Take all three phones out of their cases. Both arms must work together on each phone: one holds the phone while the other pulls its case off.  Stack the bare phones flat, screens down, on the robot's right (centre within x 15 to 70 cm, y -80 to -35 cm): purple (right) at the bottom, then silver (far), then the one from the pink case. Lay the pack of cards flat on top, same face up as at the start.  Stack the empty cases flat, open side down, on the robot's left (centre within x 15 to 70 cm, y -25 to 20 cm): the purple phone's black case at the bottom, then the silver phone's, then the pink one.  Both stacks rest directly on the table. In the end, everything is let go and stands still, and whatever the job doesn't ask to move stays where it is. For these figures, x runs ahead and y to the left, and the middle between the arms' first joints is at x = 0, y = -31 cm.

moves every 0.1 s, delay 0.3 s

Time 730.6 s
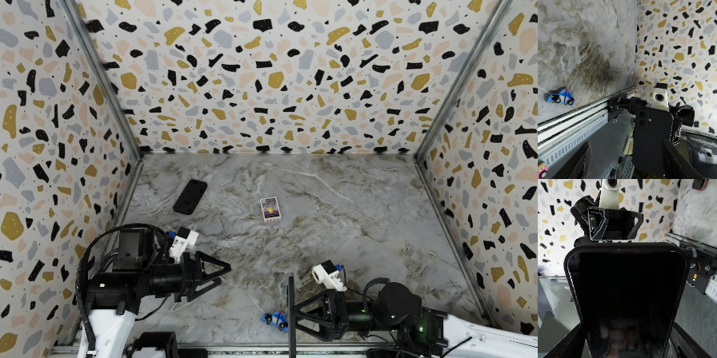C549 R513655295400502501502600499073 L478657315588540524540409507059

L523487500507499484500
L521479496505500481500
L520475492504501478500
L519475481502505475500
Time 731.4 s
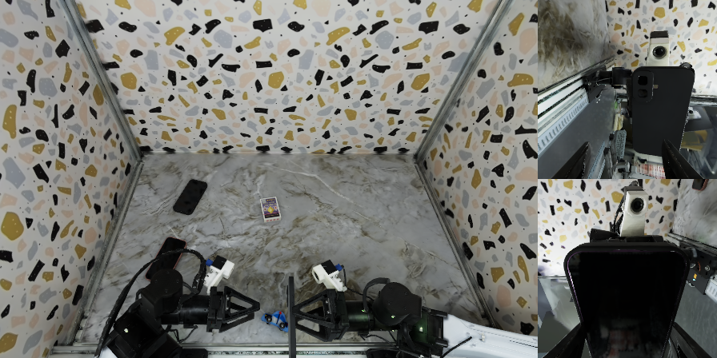C549 R513655295400502501502600499073 L495663299599516503516401499059

L518478501502497488500
L515482505502495490500
L512482510503493490500
L510482511504493491500
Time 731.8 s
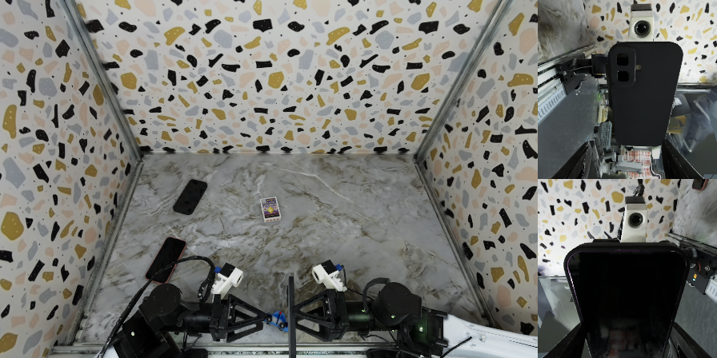C549 R512655295400502501502600499073 L499660293600504495504400501059

L510483511504494492500
L510484509503494492500
L509483508504495492500
L509482507504495492500
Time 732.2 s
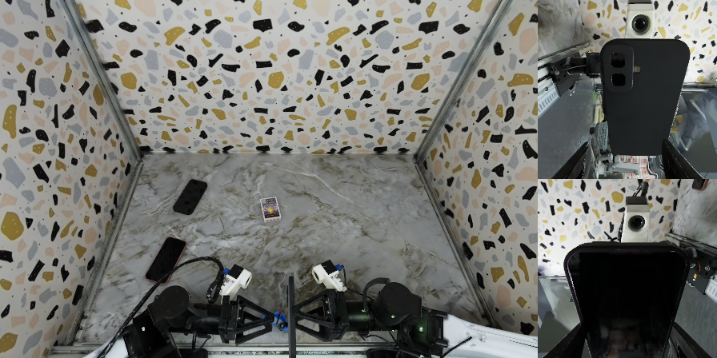C549 R512655295400502501502600499073 L503659293600502495502400502059

L506482507504495492500
L503482507504495492500
L501480506504495491500
L500481506504496492500
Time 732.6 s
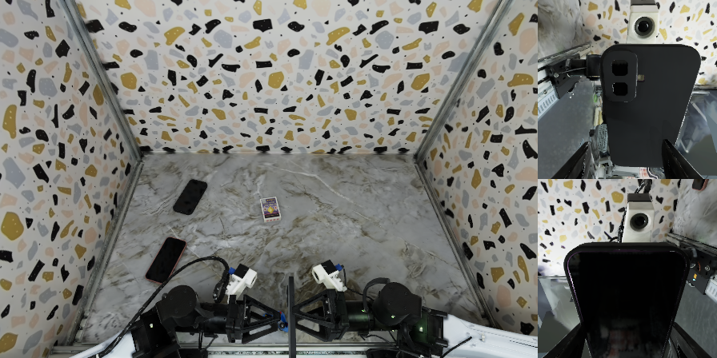C549 R512655295400502501502600499073 L506660293600502496503400503059

L500482505504496492500
L500483505503496493500
L500485505503497493500
L500488503502498495500
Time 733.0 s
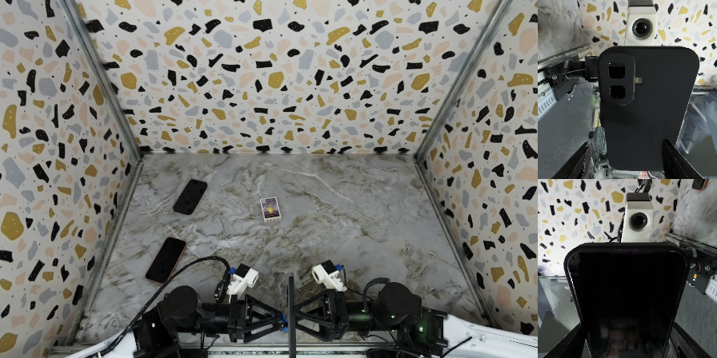C549 R512655295400502501502600499073 L507659294600501497501400502059

L500492502502499497500
L500497501
hold
hold
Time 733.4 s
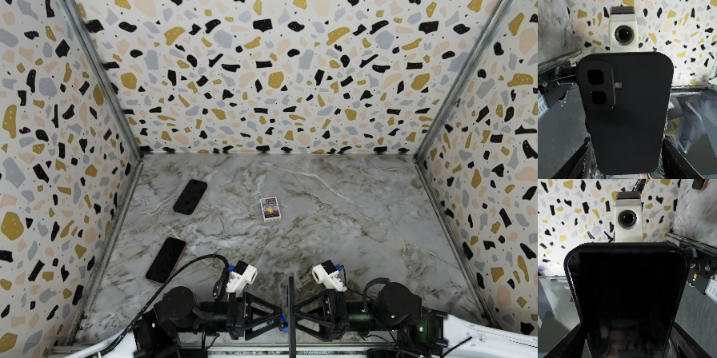C549 R512655295400502501502600499073 L507655295600496499496400499059

hold
L503501499
L505501499500500500500
L507501500
L508499500
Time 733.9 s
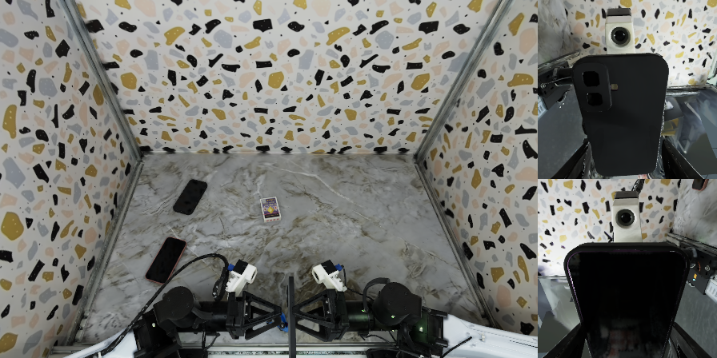C549 R512655295400502501502600499073 L507655295600495500495400499059

L508499501500499498500
L507498500
L504497500501500497500
L501497500
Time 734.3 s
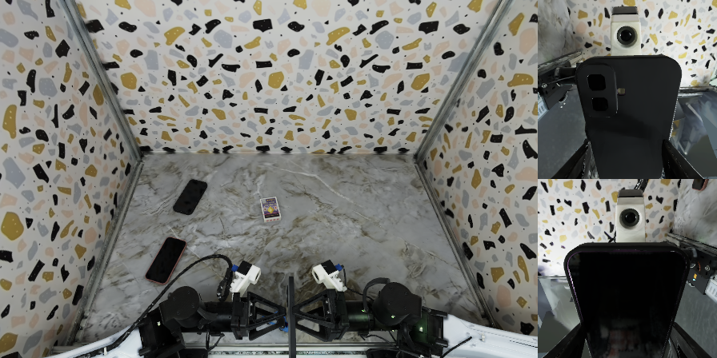C549 R512655295400502501502600499073 L509656295600497500497400500059

L500498500
hold
hold
R499501500 L501498500
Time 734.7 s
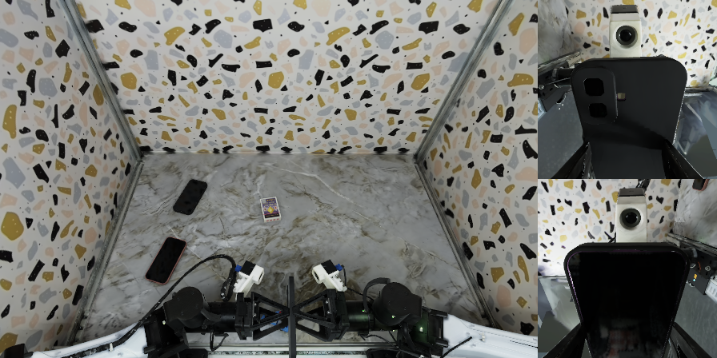C549 R513655295400502501502600499073 L511656295600496500496400500059

R498501500 L502498500
R498501500 L502498500
R498500501 L501498500
R498499501 L501498500
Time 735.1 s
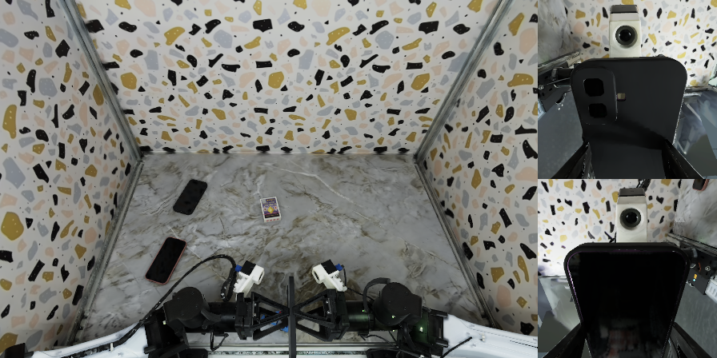C549 R513655295400502501502600499073 L511656295600495500495400500059

R498499501 L501498501
R498498501 L501498501
R499498501 L501498500
R499498501 L501498500
R499498500 L501498501
R498499500 L501498501
R498499501 L501498500
R498499501 L501498500
R499498501 L501498501
R499498501 L501498501
R497498500 L502498500
R496499500 L503498500
R496498501 L503498501
R496498501 L503498501
R496498501 L503498500
R496497501 L503497500
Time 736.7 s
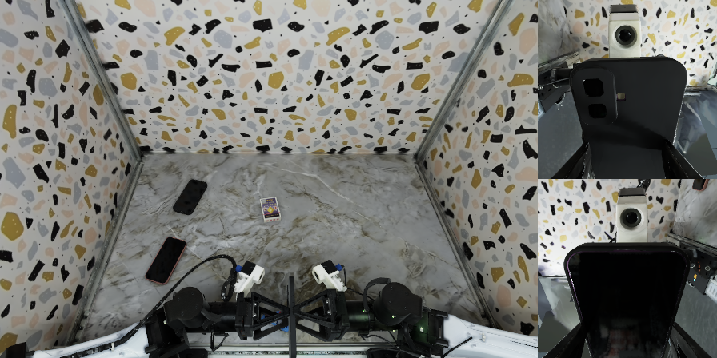C549 R513655295400502501502600499073 L511656295600495499495400500059

R497497501 L503497500
R496496500 L502497501
R496496500 L502496501
R496496501 L502496500
R496496501 L502496500
R496496500 L502496501
R496496500 L502496501
R496496501 L502496500
R496496501 L502496500
R495496500 L504496500
R494496500 L505496501
R494496501 L504496501
R494495500 L504495500
R494494500501500503490 L503493500
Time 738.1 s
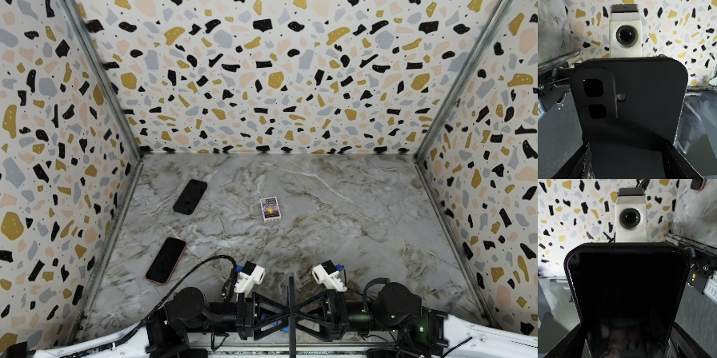C549 R513655295400503501503600498073 L511657295600496499496400500059

R494494500501500503490 L503493500
R494494500501500503490 L503493500
R494494500501500503490 L503493500
R494494500501500503490 L503493500
R494494500501500503490 L503493500
R494494500501500503490 L503493500
R494494500501500503490 L503493500
R494494500501500503490 L503493500
R494494500501500503490 L503493500
R494494500501500503490 L503493500
R493494500501500503490 L505493500
R492493500501500503490 L506493500
R492493500501500503490 L506493500
R492493500501500503490 L505493500
R492493500501500503490 L505493500
R492493500501500503490 L505493500
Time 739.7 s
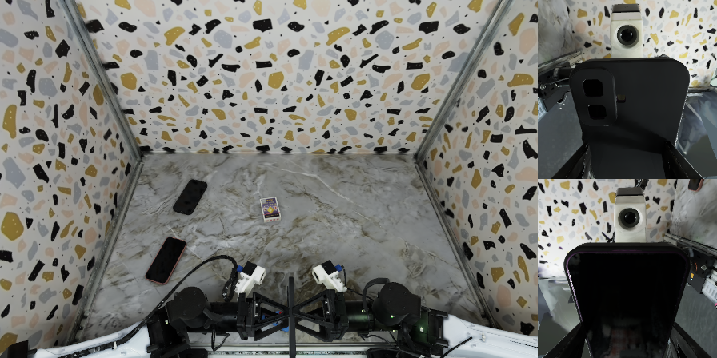C549 R513656296400504501504600498073 L512657295600496499496400500059

R492493500501500503490 L505493500
R492493500501500503490 L505493500
R492493500501500503490 L505493500
R492493500501500503490 L505493500
R492493500501500503490 L505493500
R492493500501500503490 L505493500
R492493500501500503490 L505493500
R492493500501500503490 L505493500
R492493500501500503490 L505493500
R491493500501500503490 L506493500
R490493500501500503490 L507493500
R490493500501500503490 L507493500
R490493500501500503490 L507493500
R490493500501500503490 L507493500
R490493500501500503490 L507493500
R490493500501500503490 L507493500
R490493500501500503490 L507493500
R490493500501500503490 L507493500
R490493500501500503490 L507493500
R490493500501500504490 L507493500
R490493500501500503490 L507493500
R490493500501500503490 L507493500
R490493500501500503490 L507493500
R490493500501500503490 L507493500
R489493500501500503490 L508492500
R488493500501500503490 L509493500
R488493500501500503490 L509492500
R488493500501500504490 L509492500
R488493500501500503490 L509492500
R488493500501500503490 L509492500
R488493500501500503490 L509492500
R488493500501500504490 L509492500
R488493500501500503490 L509492500
R488493500501500503490 L509492500
R488493500501500504490 L509492500
R488493500501500503490 L509492500
R488493500501500503490 L509492500
R488493500501500503490 L509492500
R488493500501500504490 L509492500
R490493500501500503490 L508493500
R492493500501500503490 L506493500
R494493500501500503490 L504493500
R496493500501500503490 L502493500
R496493500501500503490 L502493500
R495493500501500503490 L502493500
R495493500501500503490 L502493500
R495493500501500503490 L502493500
R495493500501500503490 L502493500
R495493500501500503490 L502493500
R495493500501500503490 L502493500
R495493500501500503490 L502493500
R495493500501500503490 L502493500
R495493500501500503490 L502493500
R495493500501500503490 L502493500
R495493500501500503490 L502493500
R495493500501500503490 L502493500
R496493500501500503490 L501493500
R497493500501500503490 L501493500
R497493500501500503490 L500493500
R498493500501500503490 L499493500
R498493500501500503490 L499494500
R498494500501500503490 L500494500
R498494500501500503490 L500494500
R498494500501500503490 L500494500
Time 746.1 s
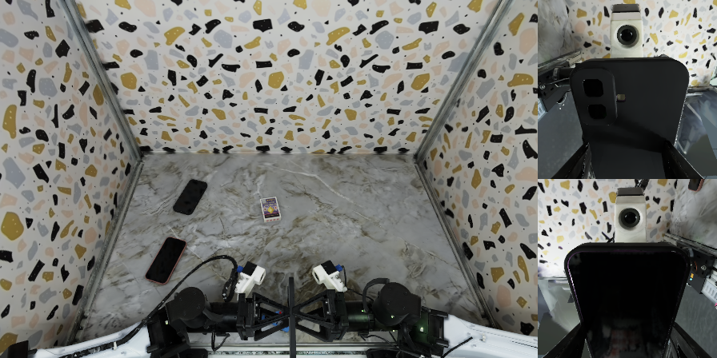C549 R513656295400504501504600498073 L512657295600496499496400500059

R498494500501500503490 L500494500
R498494500501500503490 L500494500
R498494500501500503490 L500494500
R498494500501500503490 L500494500
R498494500501500503490 L500494500
R498494500501500503490 L500494500
R498494500501500503490 L500494500
R498494500501500503490 L500494500
R498494500501500503490 L500494500
R499494500501500503490 L499494500
R500494500501500503490 L497494500
R500494500501500503490 L497494500
R500496501 L498495500
L499497500
L499497500
L499497500
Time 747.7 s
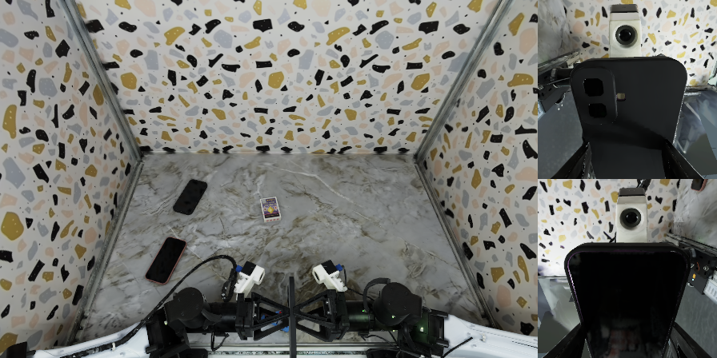C549 R513655295400502501502600499073 L511656295600495499495400500059

L499498499
hold
R499502500
R499503500
R500502500
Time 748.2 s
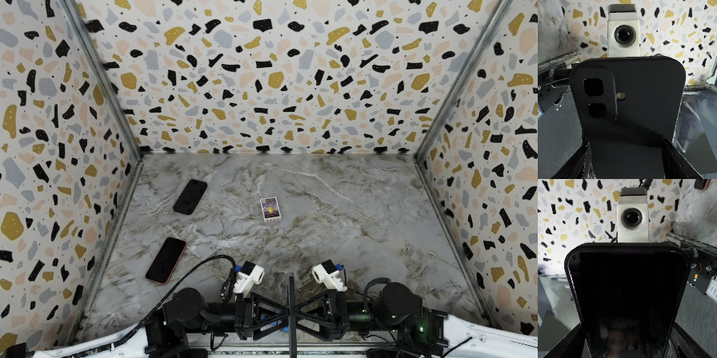C549 R513654295400501500501600499073 L511656295600494499494400499059

hold
hold
hold
R501501501 L499500500
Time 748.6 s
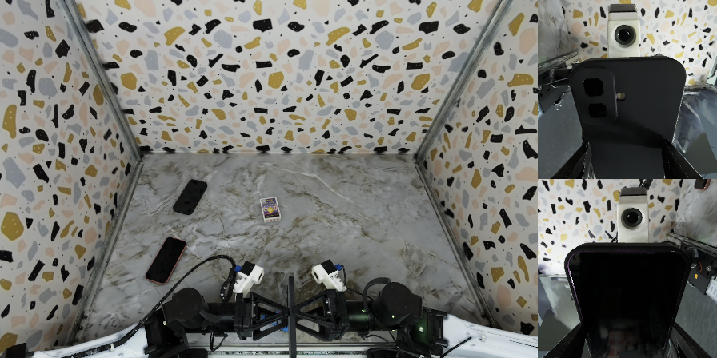C549 R512654295400501500501600499073 L511656295600494499494400499059

R503502501 L498500500
R504501500 L497500500
R505501500 L496500501
R505502500 L497501501
R504504500 L499502500
R502506500 L500503500
R502507500 L500502500
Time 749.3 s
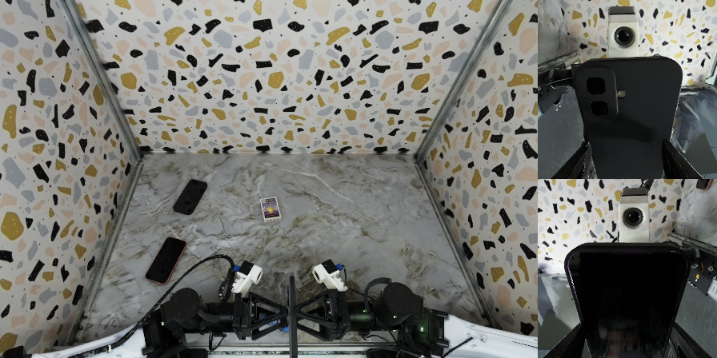C549 R513653295400500500500600500073 L510655295600493500493400499059

R502507500 L500502500
R502507500 L500502500
R502506500
R501505500
R500505499
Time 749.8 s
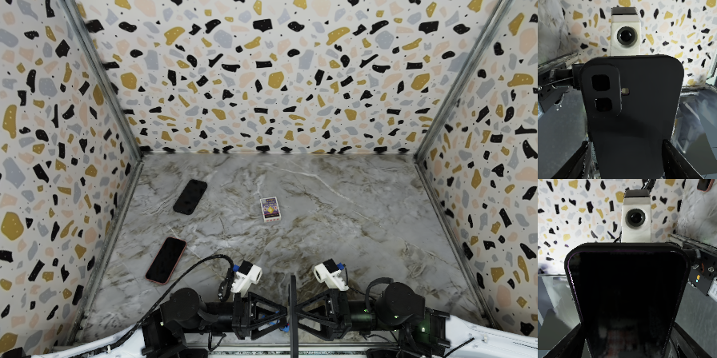C549 R513653295400500501500600500073 L510655295600494500494400499059

R500503499
hold
hold
hold
